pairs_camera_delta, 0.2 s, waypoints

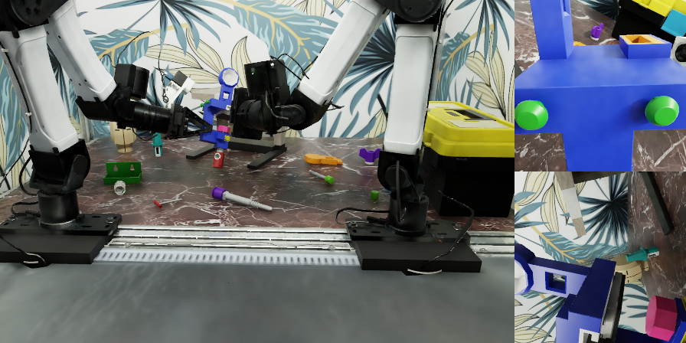R -50 -131 930, -41 -15 90, -12 99 11, 0. L -120 -98 950, 90 14 41, 42 -5 -91, 26. Camera 354, 0 -95 -32

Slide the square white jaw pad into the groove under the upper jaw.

R: position x=+2 y=-2 z=-9 rotation rx=-0.1 ry=-1.6 rz=+0.1 | L: position x=-3 y=-1 z=+6 rotation rx=-0.4 ry=-2.5 rz=-0.4 grip=-26
